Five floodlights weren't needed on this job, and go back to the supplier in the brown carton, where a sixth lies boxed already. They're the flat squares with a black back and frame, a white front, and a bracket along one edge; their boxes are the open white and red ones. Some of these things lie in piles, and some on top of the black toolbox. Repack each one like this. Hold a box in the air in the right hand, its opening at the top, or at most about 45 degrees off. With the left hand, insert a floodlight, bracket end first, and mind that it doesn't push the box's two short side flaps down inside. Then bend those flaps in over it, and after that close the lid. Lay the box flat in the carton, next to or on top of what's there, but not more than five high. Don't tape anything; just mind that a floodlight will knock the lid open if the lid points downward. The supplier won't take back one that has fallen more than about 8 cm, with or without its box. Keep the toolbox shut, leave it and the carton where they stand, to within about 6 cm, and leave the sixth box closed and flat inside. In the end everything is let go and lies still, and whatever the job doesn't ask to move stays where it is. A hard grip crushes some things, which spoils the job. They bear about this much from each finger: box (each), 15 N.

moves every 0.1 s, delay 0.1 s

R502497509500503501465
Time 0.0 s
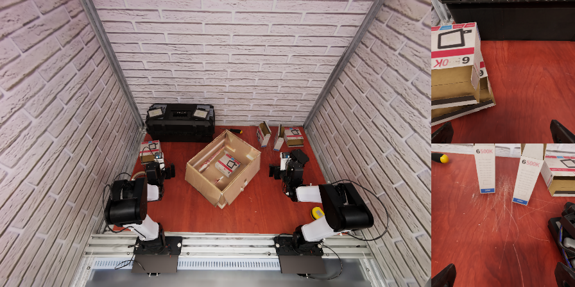C552 R591707382502548588600492502093 L431709382492547588600505506093

R504494518501506501465
R508489532501510502482
R510486541502513503500
R511485543502514503500
R511488540502515503500
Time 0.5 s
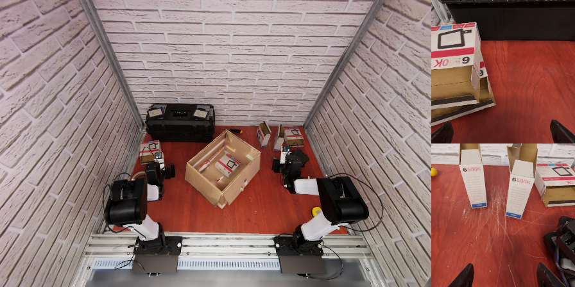C552 R593703394510546588599493493059 L431709382492547588600505506093

R511491535501514503500
R510494529500513503500
R509495524500512503500
R507497518500509502500
R506498515500508502500
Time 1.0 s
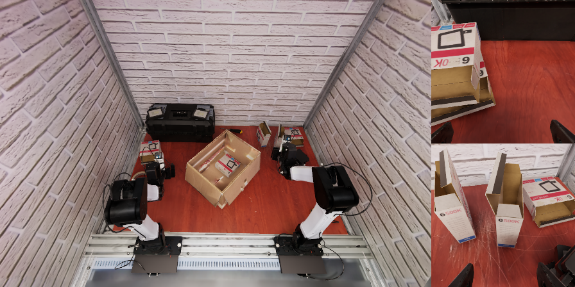C552 R596699406521544587598496479059 L431709382492547588600505506093

R505499512500507502500
R504498512500506501500
R503497512501505501500
R502497512501505501500
R502498511501505501500
